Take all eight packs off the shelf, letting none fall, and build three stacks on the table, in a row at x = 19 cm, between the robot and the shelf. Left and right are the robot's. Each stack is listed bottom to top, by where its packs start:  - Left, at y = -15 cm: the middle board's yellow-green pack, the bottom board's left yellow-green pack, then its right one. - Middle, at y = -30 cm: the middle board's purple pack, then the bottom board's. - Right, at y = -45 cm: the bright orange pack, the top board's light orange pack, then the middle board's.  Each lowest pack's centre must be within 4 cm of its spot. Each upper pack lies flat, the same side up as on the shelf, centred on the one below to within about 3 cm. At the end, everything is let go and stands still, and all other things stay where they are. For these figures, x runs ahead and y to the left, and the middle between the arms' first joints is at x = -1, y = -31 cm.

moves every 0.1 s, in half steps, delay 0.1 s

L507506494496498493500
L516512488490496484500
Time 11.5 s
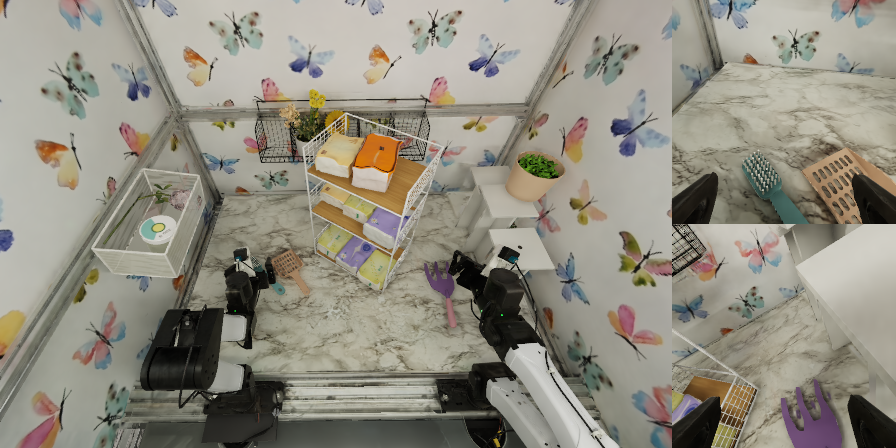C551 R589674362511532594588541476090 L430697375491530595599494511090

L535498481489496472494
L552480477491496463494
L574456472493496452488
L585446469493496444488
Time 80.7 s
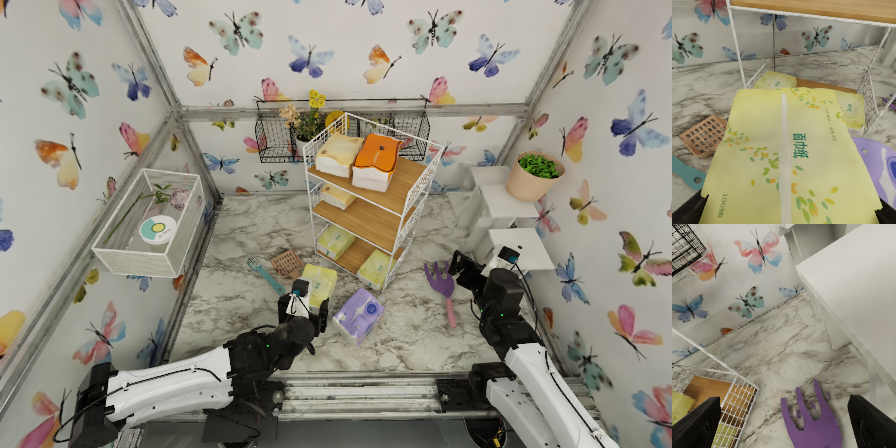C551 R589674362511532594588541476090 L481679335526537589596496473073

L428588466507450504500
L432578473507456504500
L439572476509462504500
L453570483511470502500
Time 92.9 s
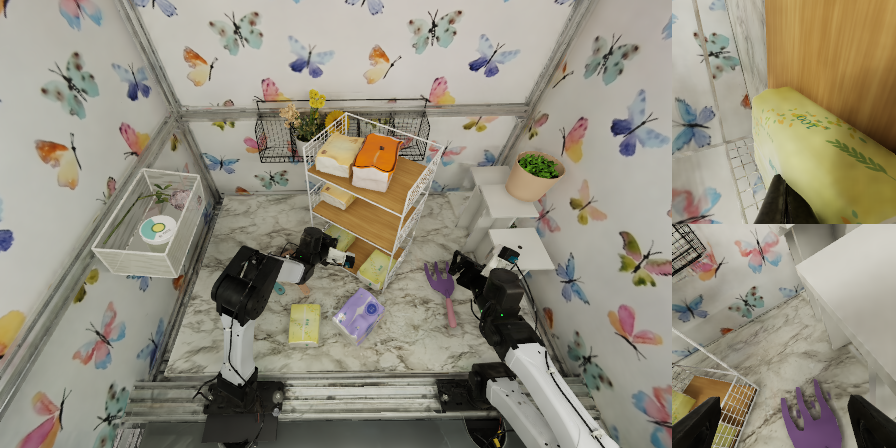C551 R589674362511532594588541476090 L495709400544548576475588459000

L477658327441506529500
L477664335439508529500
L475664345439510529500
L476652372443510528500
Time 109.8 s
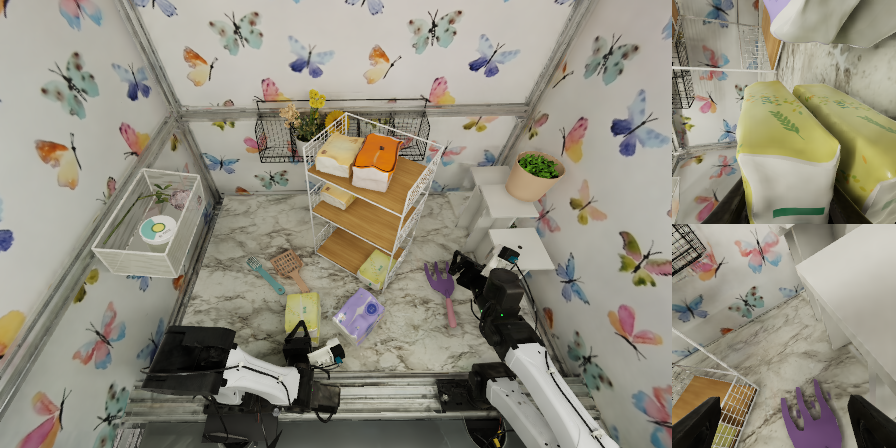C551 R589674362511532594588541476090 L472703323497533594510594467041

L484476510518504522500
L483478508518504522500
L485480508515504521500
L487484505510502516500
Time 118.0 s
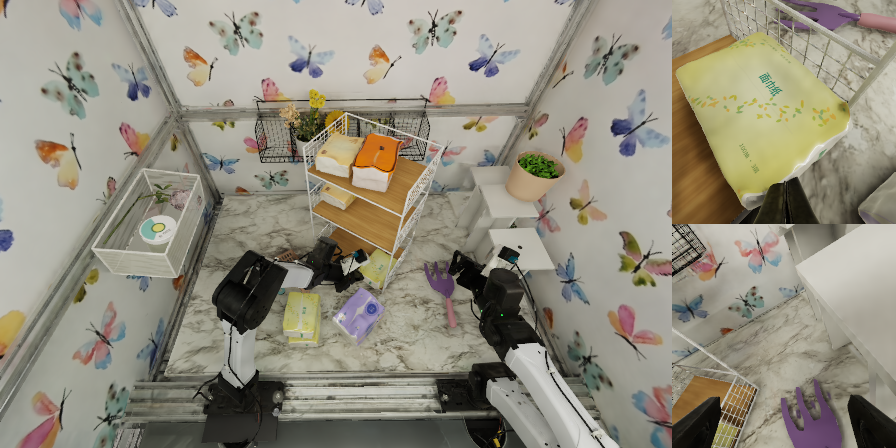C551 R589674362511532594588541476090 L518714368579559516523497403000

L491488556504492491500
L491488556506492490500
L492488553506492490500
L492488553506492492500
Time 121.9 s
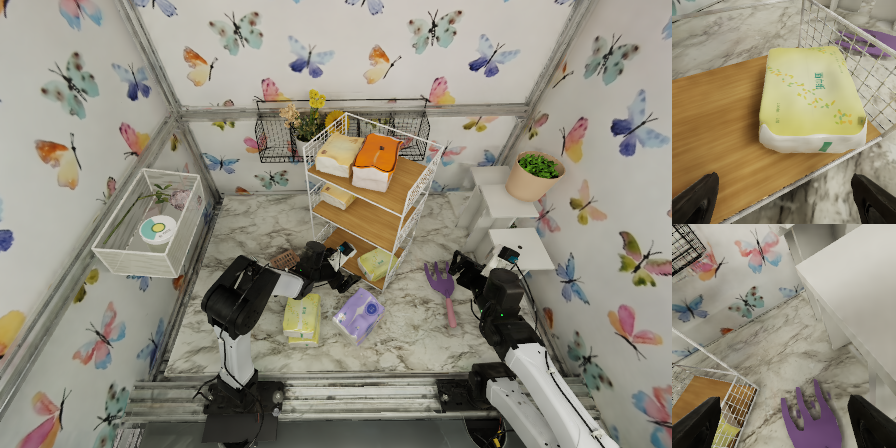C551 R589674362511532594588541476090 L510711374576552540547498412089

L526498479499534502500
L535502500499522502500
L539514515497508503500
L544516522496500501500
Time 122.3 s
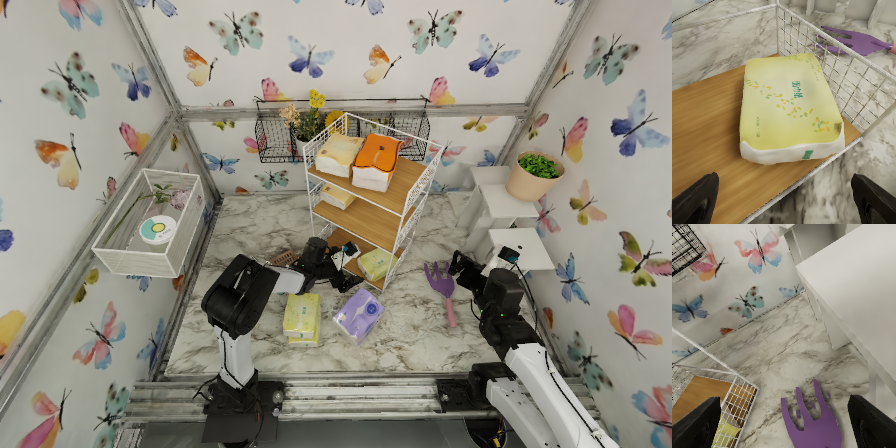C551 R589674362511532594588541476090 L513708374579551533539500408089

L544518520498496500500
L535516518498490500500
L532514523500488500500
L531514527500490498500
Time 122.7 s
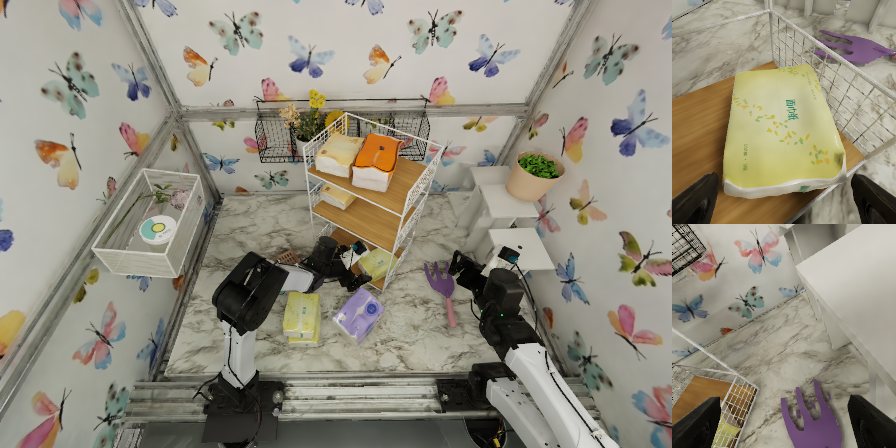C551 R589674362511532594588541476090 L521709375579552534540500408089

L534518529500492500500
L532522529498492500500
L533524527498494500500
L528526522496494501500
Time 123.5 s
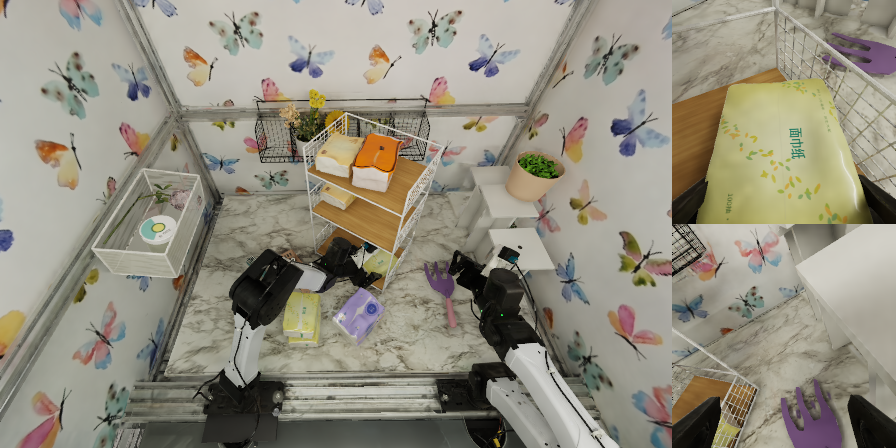C551 R589674362511532594588541476090 L528713379577552537544499410085

L506516509498500500488
L506516509498500500488
L506516509498500500488
L503516505498500500488
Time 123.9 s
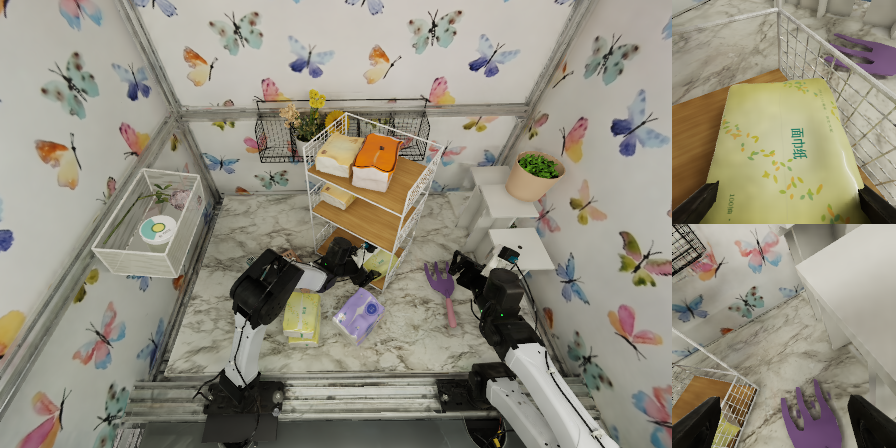C551 R589674362511532594588541476090 L528713380577552538544499410075

L500516502496500501494
L498514499497500503494
L497514497497500503494
L497512497497500503504
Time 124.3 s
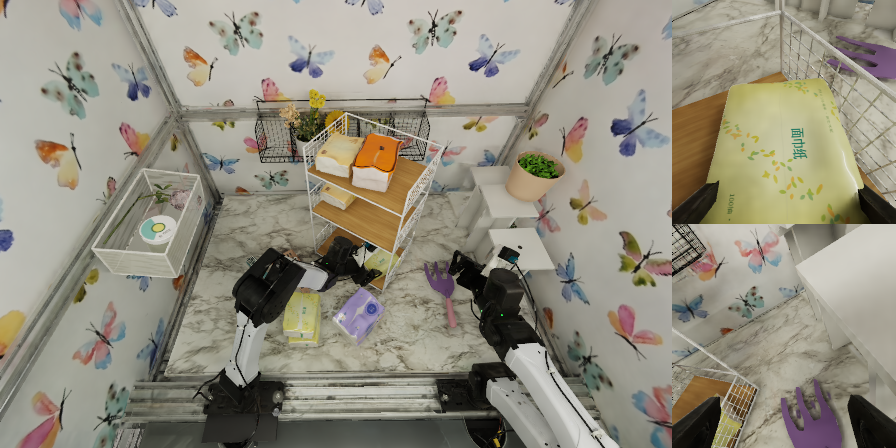C551 R589674362511532594588541476090 L529713380577551538544499410075

L486504491
L476494485495502503500
L468484485
L463476482497502503500
L465478482
L472482486
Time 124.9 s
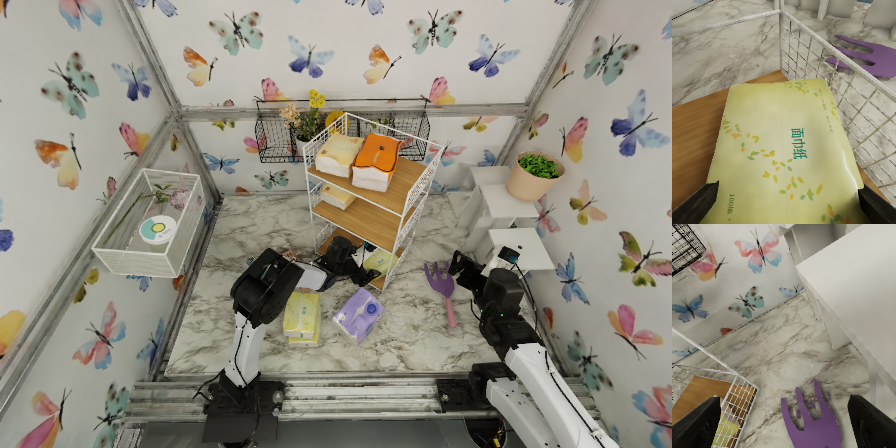C551 R589674362511532594588541476090 L527713380577552537544499410075

L479482491
L482482492
L484480492
L484480492
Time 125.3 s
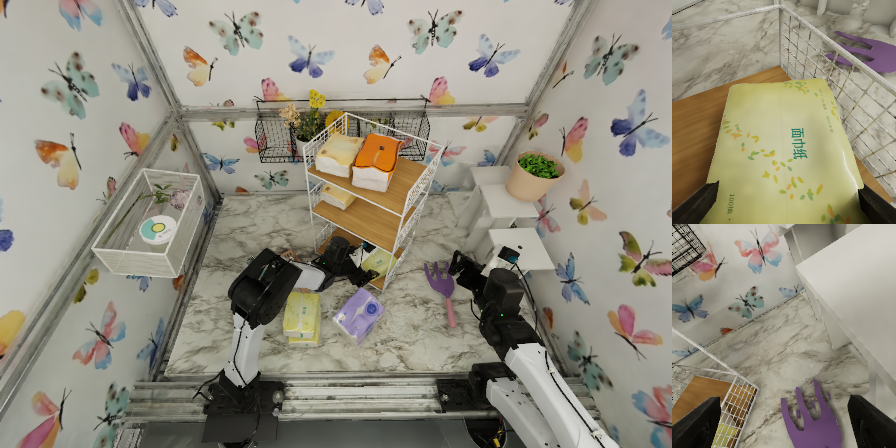C551 R589674362511532594588541476090 L526712379577553536544498410075

L486482493
L493484498
L500486502
L505486503
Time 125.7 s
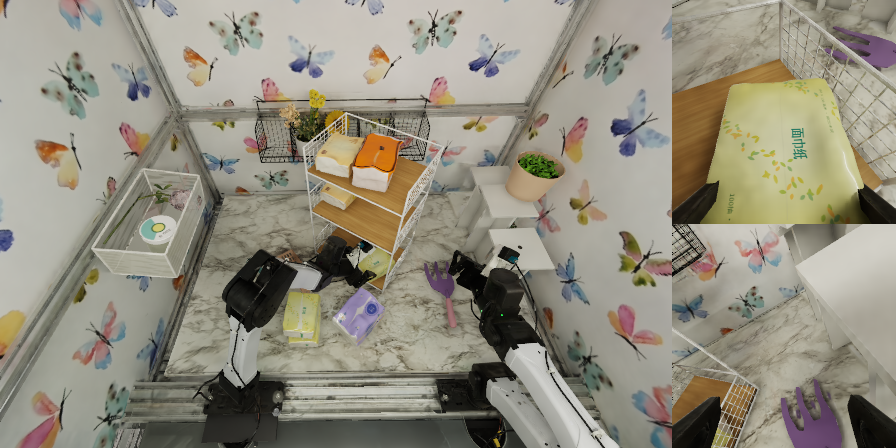C551 R589674362511532594588541476090 L524712378576555535544497410075

L505486503505502497500
L505486503
L505486505
L505486505
L505488505
L505488505
L503488505
L503488505
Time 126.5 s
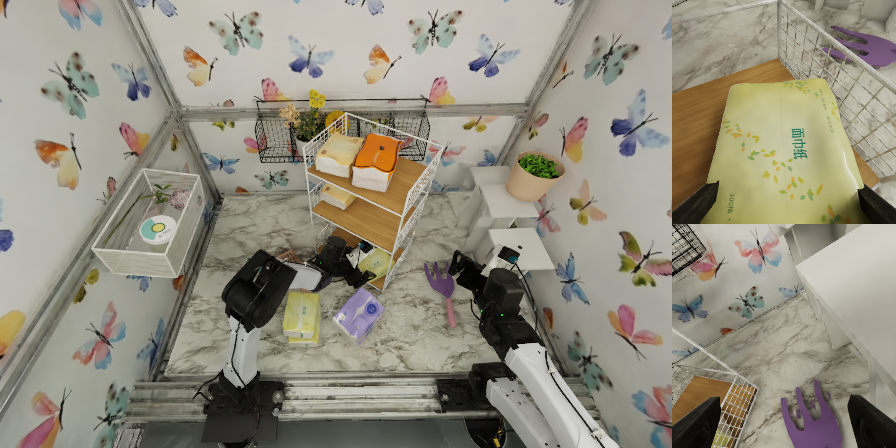C551 R589674362511532594588541476090 L524712377576555535543497410075

L503490505
L503492505
L503496503
hold
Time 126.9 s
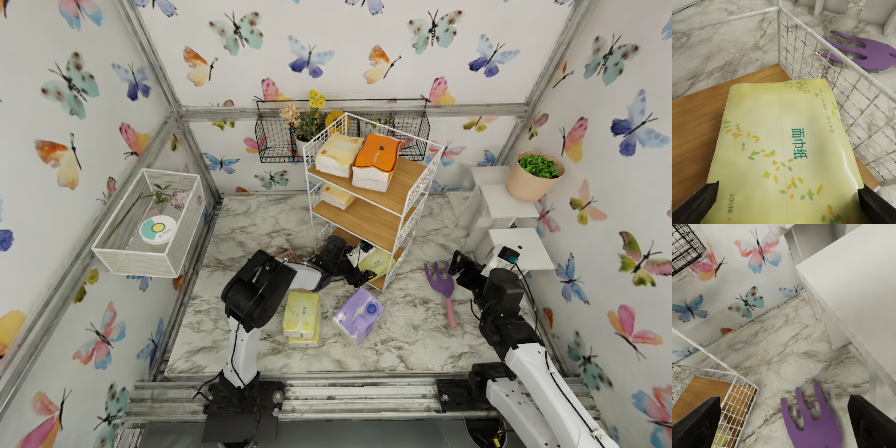C551 R589674362511532594588541476090 L524711378577553536543498410075

hold
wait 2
L487506487496500501500
L475512473495502503500
L445510451491502504500
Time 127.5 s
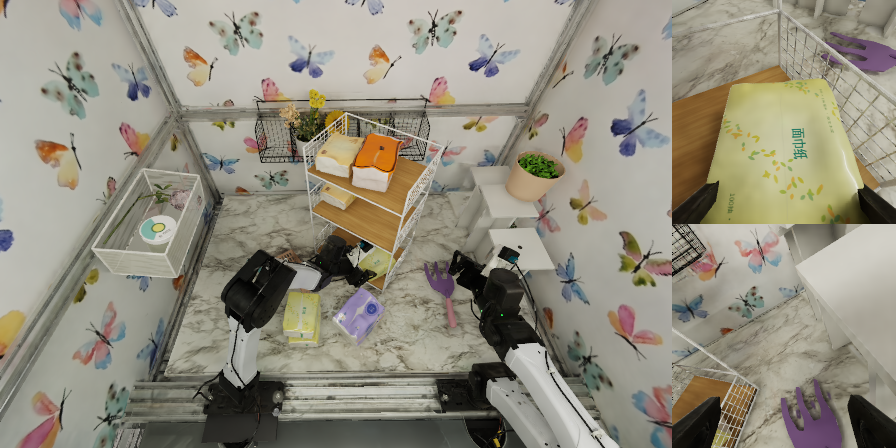C551 R589674362511532594588541476090 L523711377577553536543498410075

L423504438489502507500
L407490430487502507500
L405482428487502507500
L403472422485498506500
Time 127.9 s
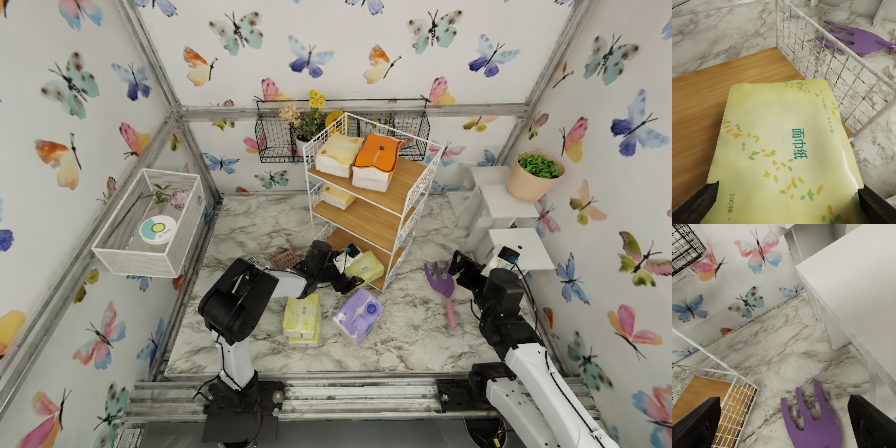C551 R589674362511532594588541476090 L509706369576555536544497410075

L400470419481494507500
L395468424480480509500
L392468433480468509500
L399484430480450509500
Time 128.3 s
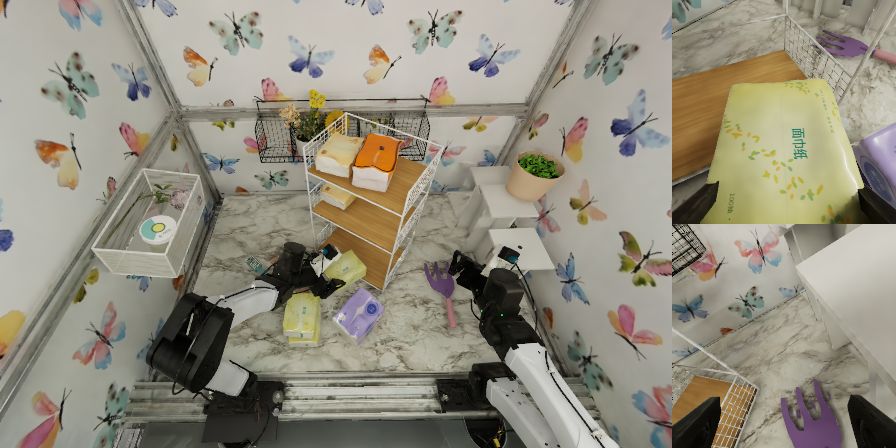C551 R589674362511532594588541476090 L494692360573553543552498414075

L402502427480434511500
L410524425480426511500
L416534432482420512500
L418540441486422512500
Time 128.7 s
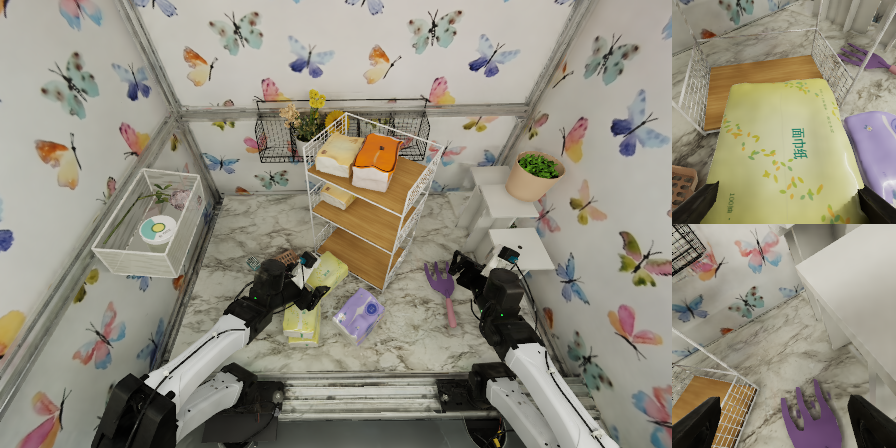C551 R589674362511532594588541476090 L483685349559551563573499432075

L416540450489422513500
L414526459493424512500
L415510465496426511500
L416504467500426508500
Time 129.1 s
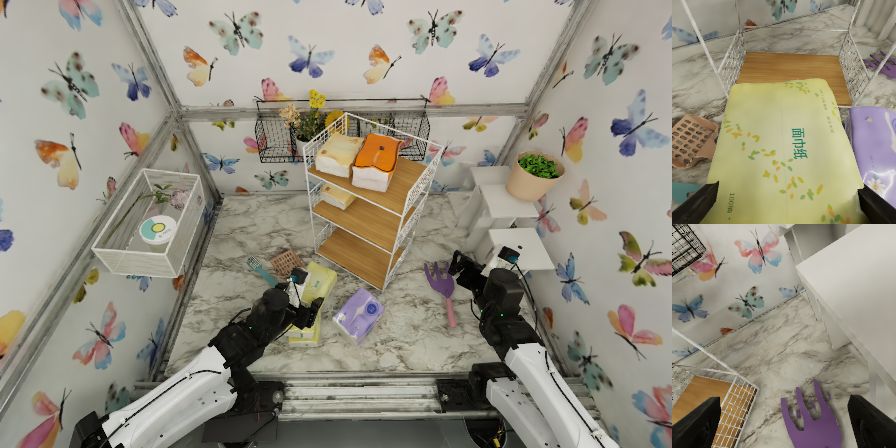C551 R589674362511532594588541476090 L478684340544550574587498450075

L418496468503428505500
L429496472507434502500
L441500475508440500500
L457530486507456502500
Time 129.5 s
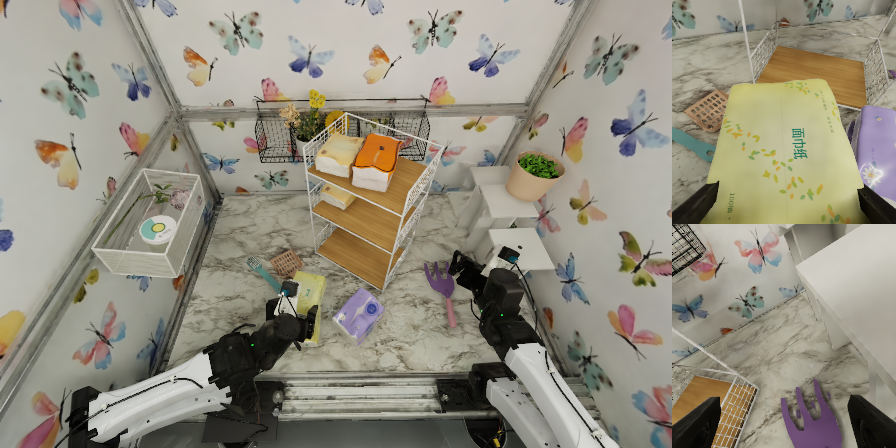C551 R589674362511532594588541476090 L473683332527549583596494472075

L472552494507470504500
L472556503507480511500
L472558503506486515500
L477532506506490515500
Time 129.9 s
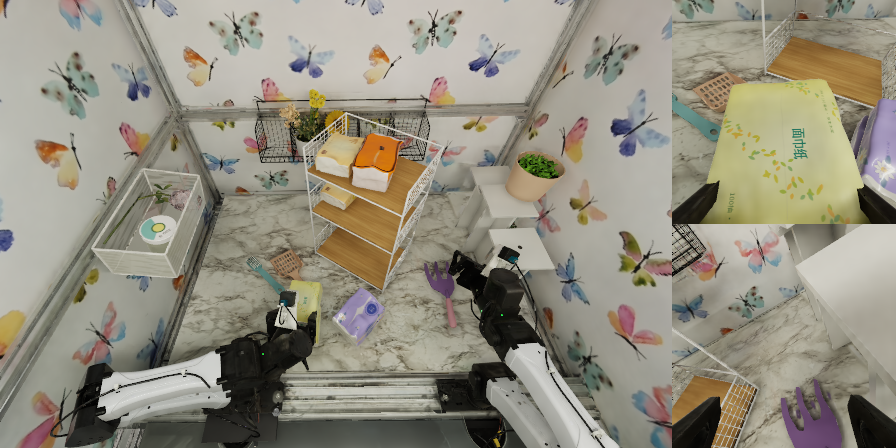C551 R589674362511532594588541476090 L472691330521551584598493479075

L481516507507490513500
L481508507507490513500
L479508505508490515500
L477508506508490515500
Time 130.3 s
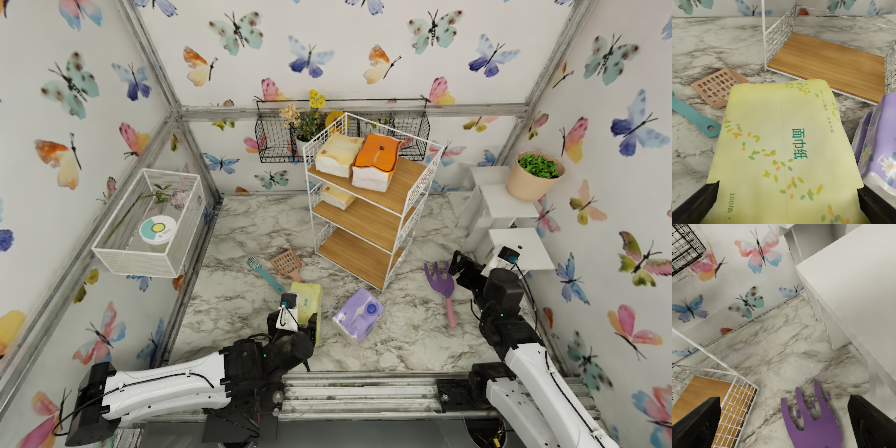C551 R589674362511532594588541476090 L473691330522550584598492479075

L477508506508490515500
L477508506505492513500
L480508503505494511500
L486504501504496507500
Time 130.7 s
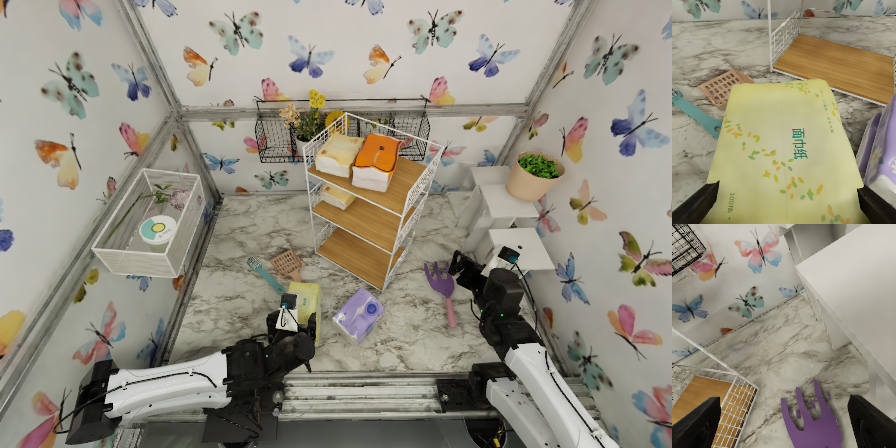C551 R589674362511532594588541476090 L471692331518549585598496482075

L490504500501498506500
L496502499
hold
hold
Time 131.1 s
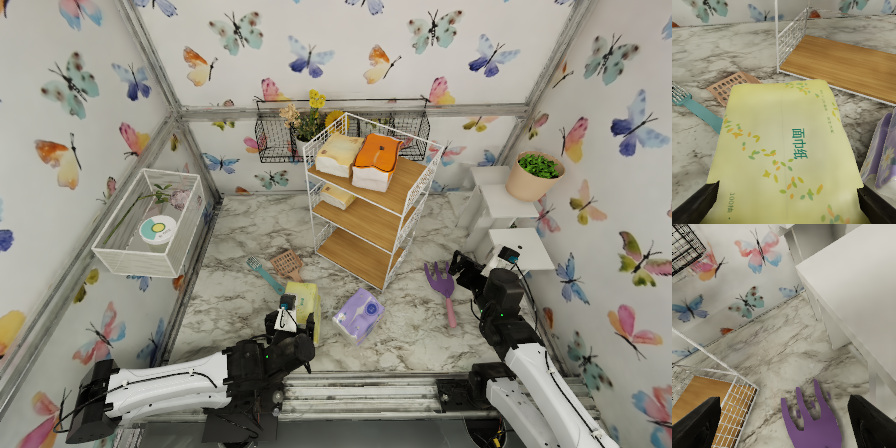C551 R589674362511532594588541476090 L469692331515549586599499483075

hold
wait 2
L504506499
L506512501501500498500
L506512501501500496516
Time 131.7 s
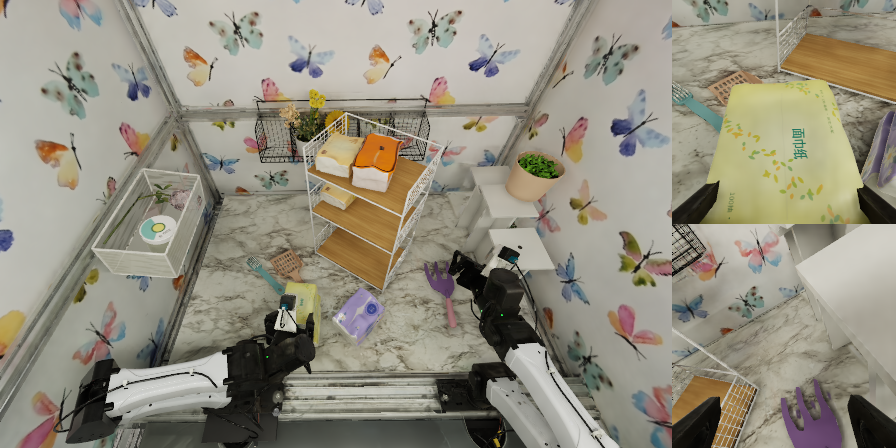C551 R589674362511532594588541476090 L469693331515549586599500483075

L506506501501500496516
L506504501499500496510
L504504499
L504504499
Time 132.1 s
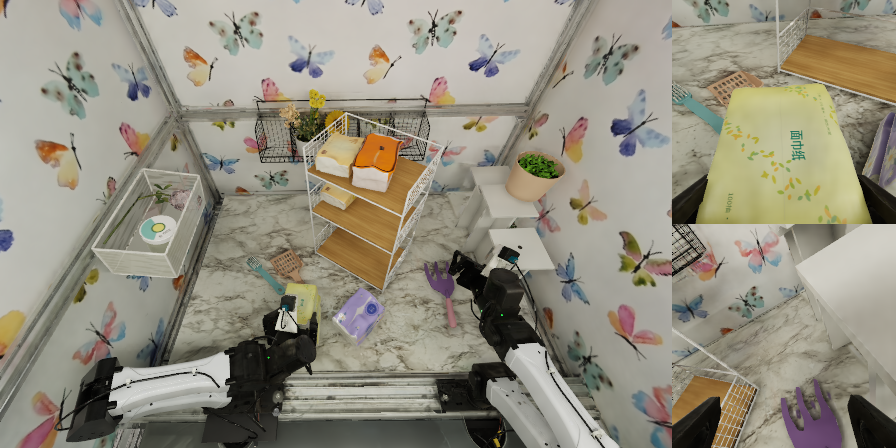C551 R589674362511532594588541476090 L470694331514548587599499484089

L503504497
L488500486495498503500
L474496475489494507500
L464482461488492509500
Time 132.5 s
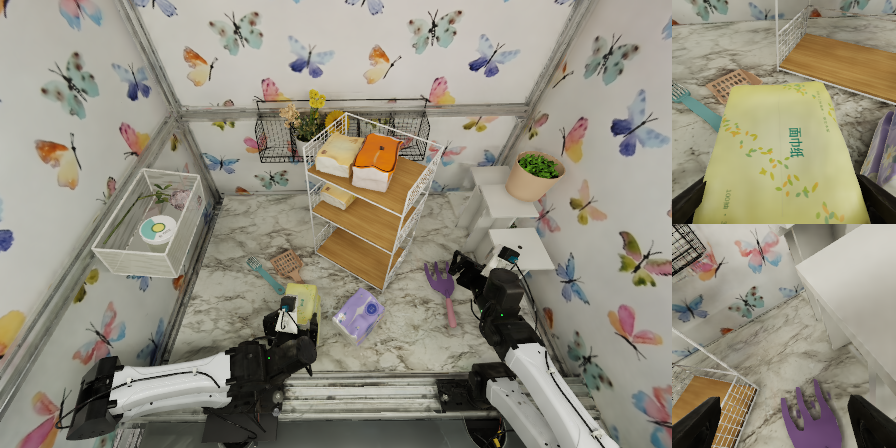C551 R589674362511532594588541476090 L469694329515550585599499483089

L461466456487490507500
L466452455488494511500
L465446459490496517500
L476420479495504522500
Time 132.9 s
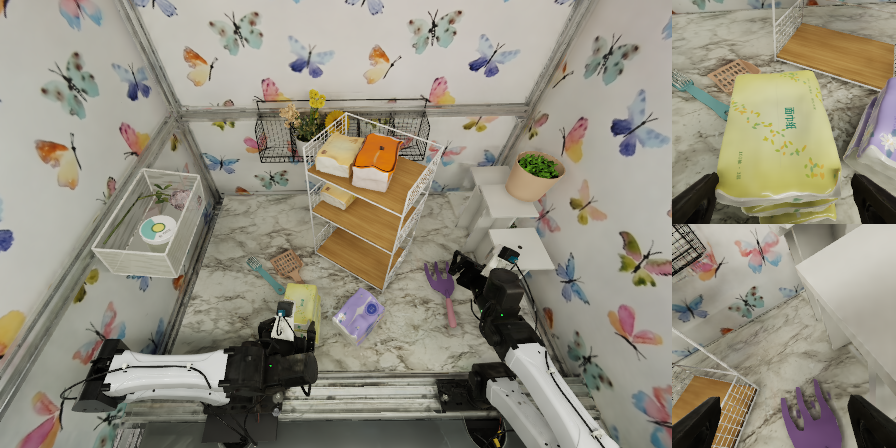C551 R589674362511532594588541476090 L470687321517555582598498482089

L485398495500510527500
L506390515507524529494
L523396527512538534494
L527412535518546543488
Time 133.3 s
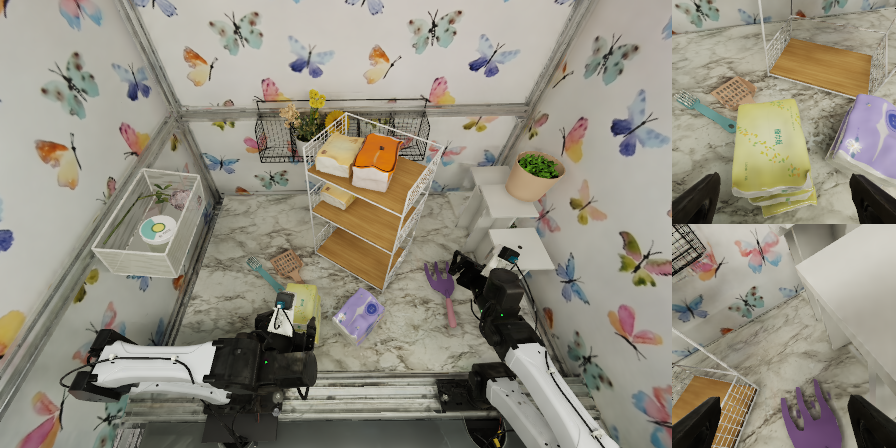C551 R589674362511532594588541476090 L471672322519554582597502476085

L535414535519552545491
L546408536524558548488
L551404539526562549492
L556394544531566552488
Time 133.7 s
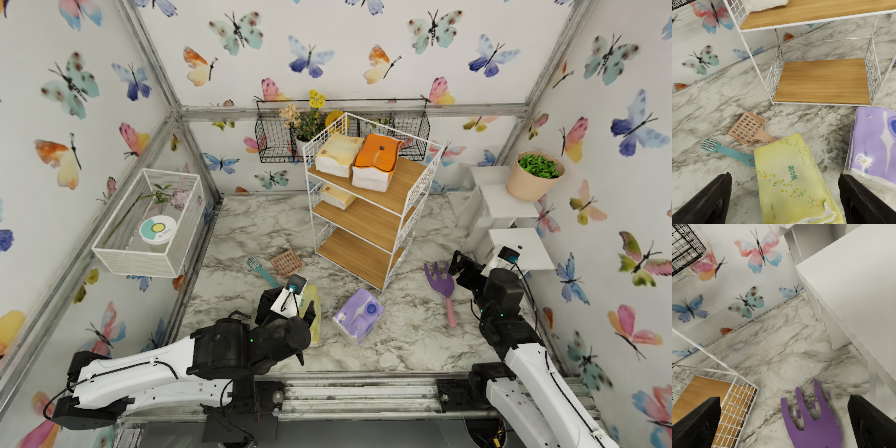C551 R589674362511532594588541476090 L474659328523550583588525461070

L562386545534570556490
L567374550541574558488
L569368549545576559488
L568364552549576558488
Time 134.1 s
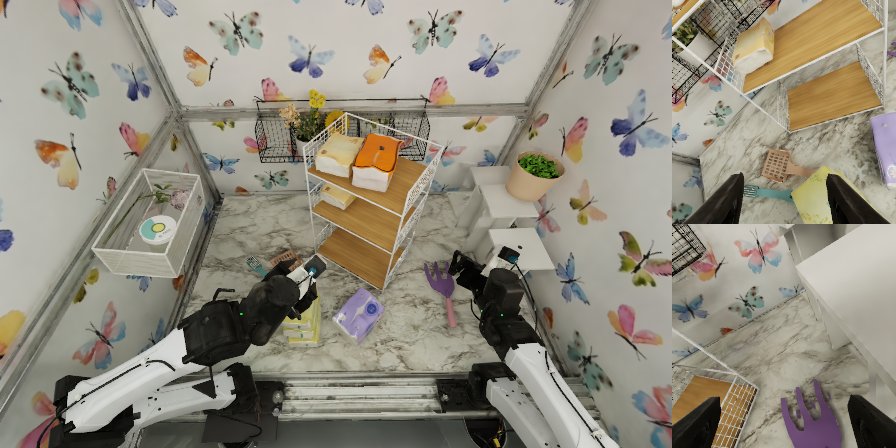C551 R589674362511532594588541476090 L479644337531546584566554447052

L567360550551576558488
L567362548553574557488
L564366544553572557488
L564374542552570555488
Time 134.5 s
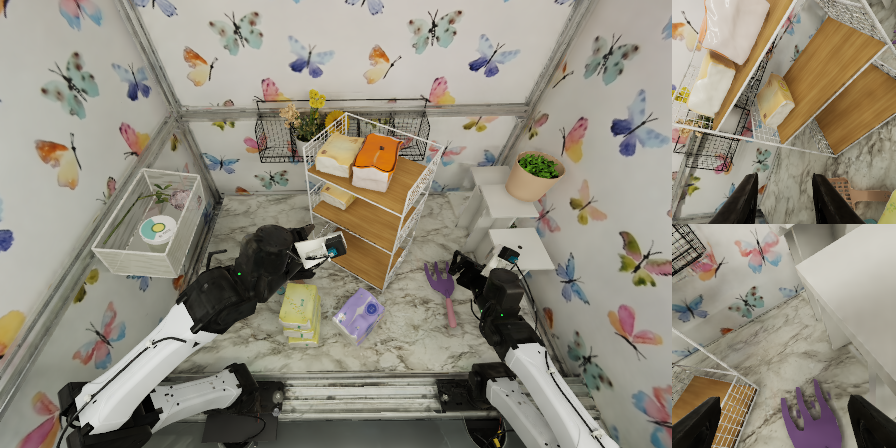C551 R589674362511532594588541476090 L487624350542539582524582448032

L559374539554568553488
L558380544552560547488
L559390550551552543488
L563414559545536524490
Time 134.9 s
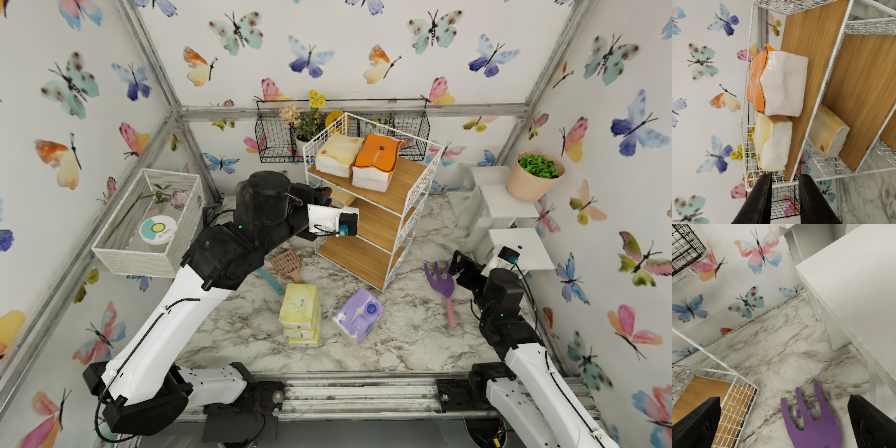C551 R589674362511532594588541476090 L495603361553530579493595469013

L563436565537526510493
L551466549525518500495
L537474536517512494500
L519468512513510493500
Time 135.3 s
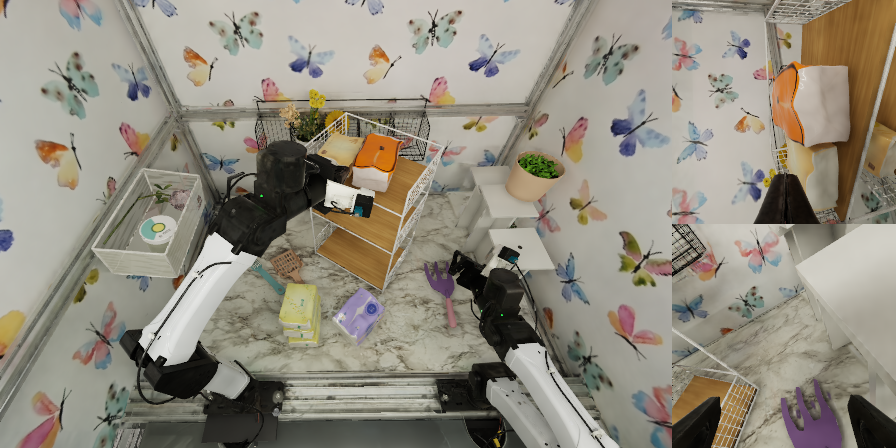C551 R589674362511532594588541476090 L503602371557526578484597479000

L508464500512508491500
L508468498509508494500
L505472497509508494500
L505474497507508494500
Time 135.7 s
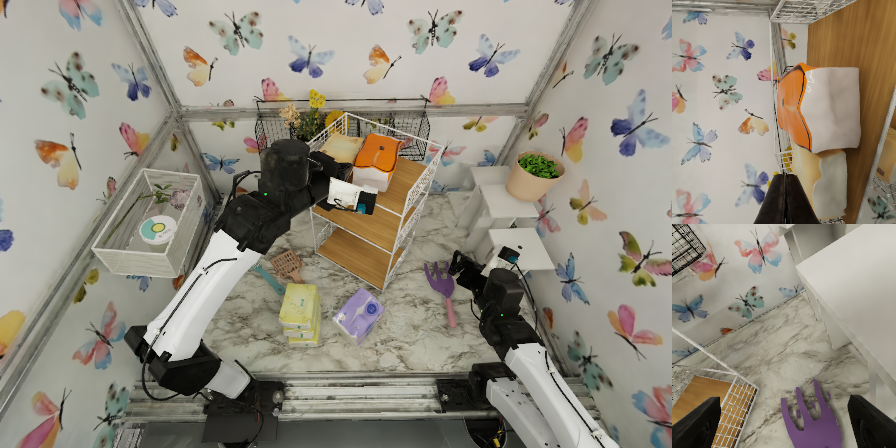C551 R589674362511532594588541476090 L504600372557524578486597481000

L505474497507508494500
L505478497507508494500
L503482497505506497500
L502492500
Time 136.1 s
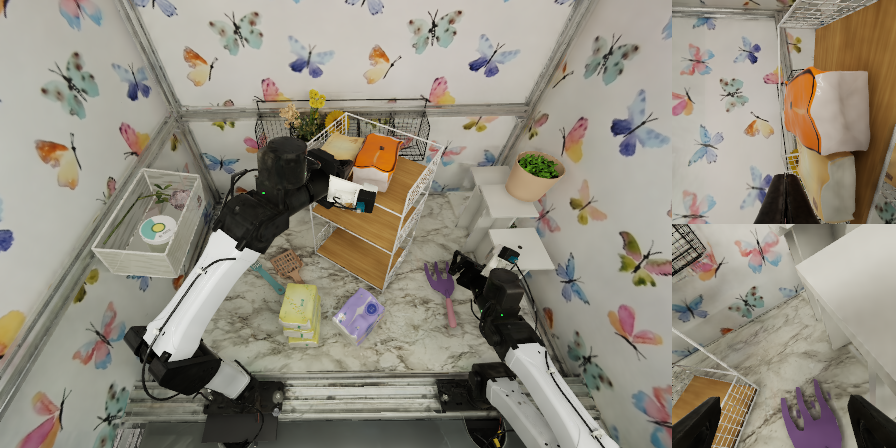C551 R589674362511532594588541476090 L504598372560521577487598484000

hold
hold
hold
hold
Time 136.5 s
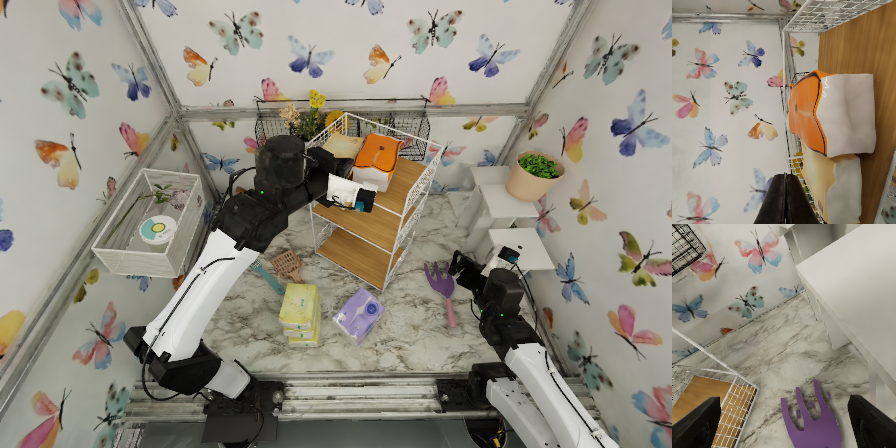C551 R589674362511532594588541476090 L505597372561520577487598485000

L504492509503498497500
L510480516507498494500
L527484537506498492500
L542492554506498492500
L556506569504496493500
L563518575501496496500
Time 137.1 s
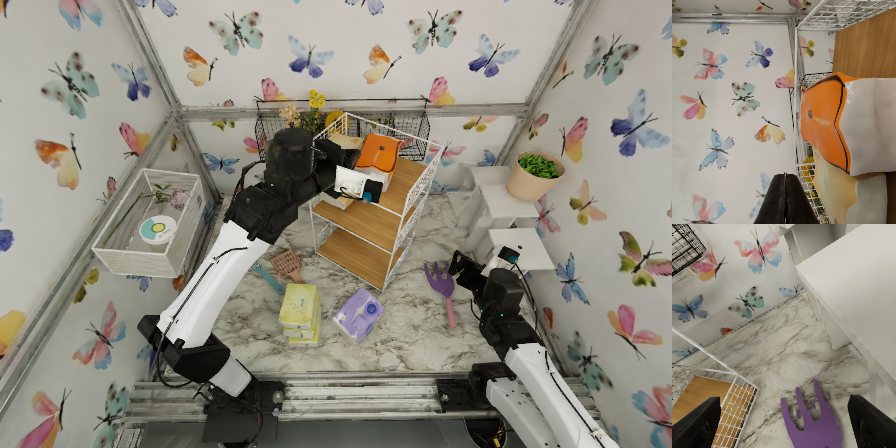C551 R589674362511532594588541476090 L511596379562515577490599489000

L565518573
L561514568499496494500
L546530545492496502500
L531548526483498508500
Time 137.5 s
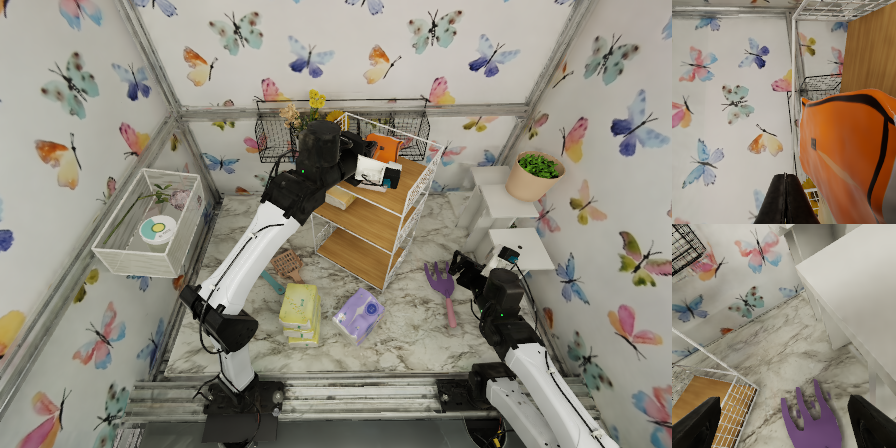C551 R589674362511532594588541476090 L519600391561515578490599488000

L515578501471498517500
L504600489461498526500
L497628480453500534500
L497646478448500539500
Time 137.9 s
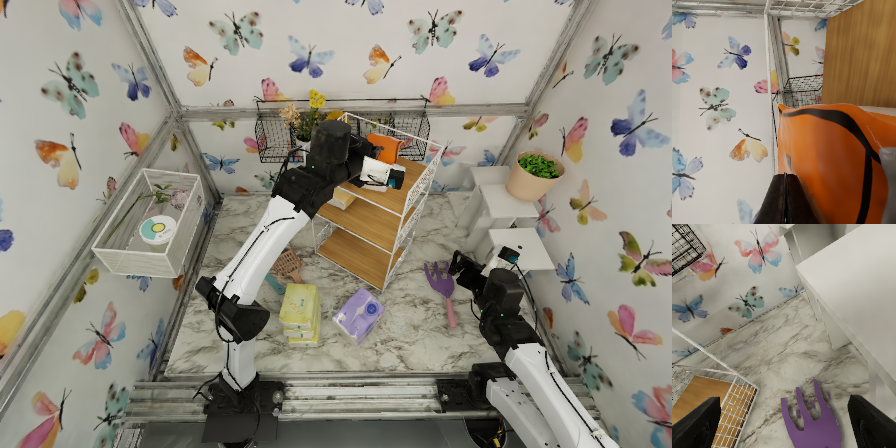C551 R589674362511532594588541476090 L521607393559527576483596479000

L494664477443500545500
L492694477434498553500
L493710479431498556500
L491726480428498558500
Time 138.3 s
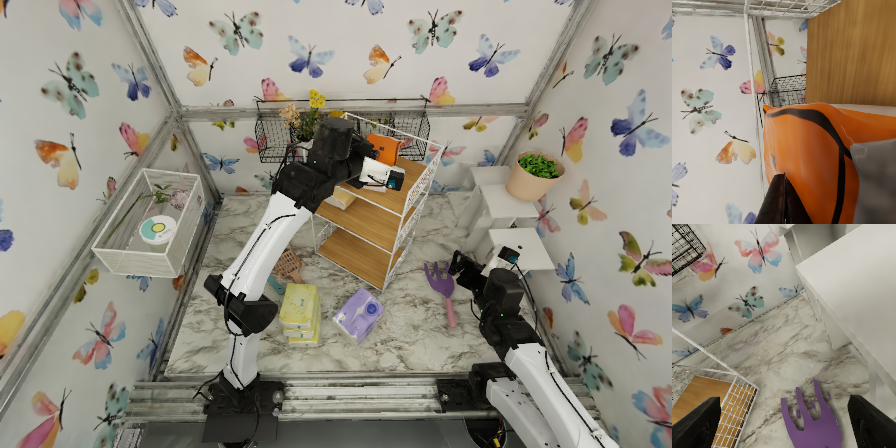C551 R589674362511532594588541476090 L521608393558533574480594474000

L496724484431498556500
L500722490434498553500
L501716487438498550500
L500708484443498545500
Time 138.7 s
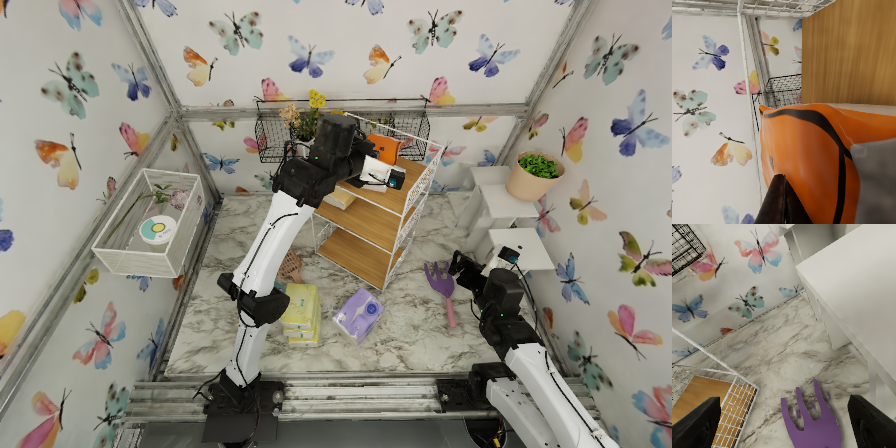C551 R589674362511532594588541476090 L521609393558536574478593472000

L490704465443498545500
L480704449441498545500
L469702431437500548500
L459706415434500551500
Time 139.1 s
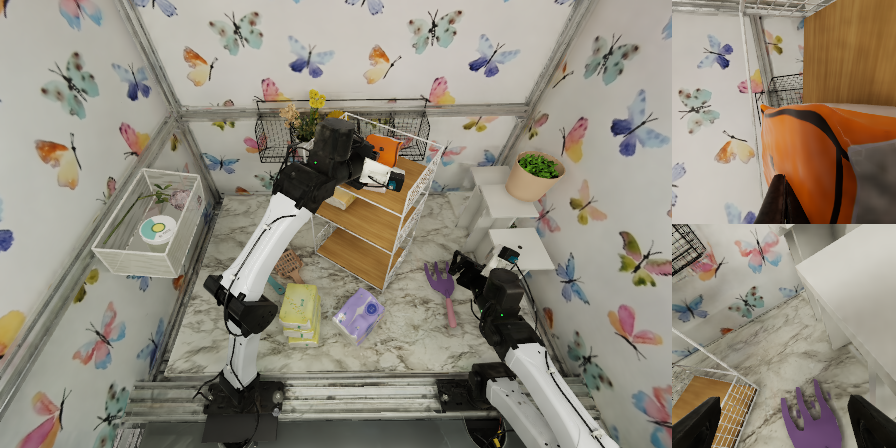C551 R589674362511532594588541476090 L520609392558532575480595475000

L453708406430500552500
L450706401430500552500
L459708413430500552500
L465708422430500552500
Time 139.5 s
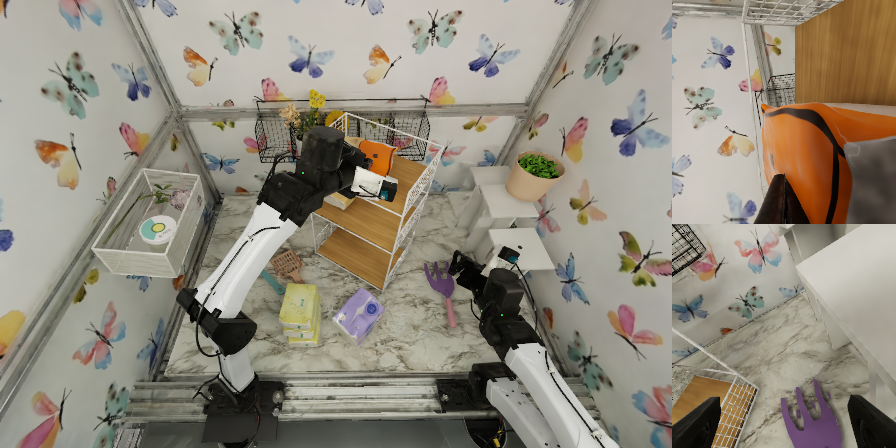C551 R589674362511532594588541476090 L515608384558533575479594475000

L473686441435500546500
L480662451442500543500
L484628459451500534500
L488594466461498528500
